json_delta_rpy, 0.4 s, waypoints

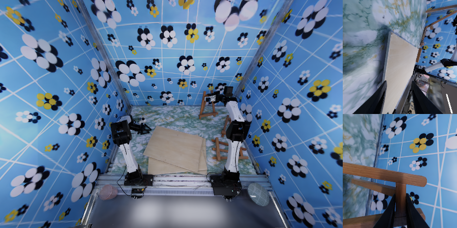R 639 -268 253, 73 55 -42, 45 8 89, 19. L 369 277 81, 2 -86 -51, 3 -51 86, 47. Camera -114 48 905, 64 3 -77, 1 -100 -3

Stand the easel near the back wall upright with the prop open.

{"right": {"position": {"x": -2.4, "y": -0.2, "z": -24.0}, "rotation": {"roll": -0.9, "pitch": 0.8, "yaw": -1.1}, "grip": 0.00}, "left": {"position": {"x": -0.2, "y": -0.1, "z": 0.1}, "grip": 0.52}}
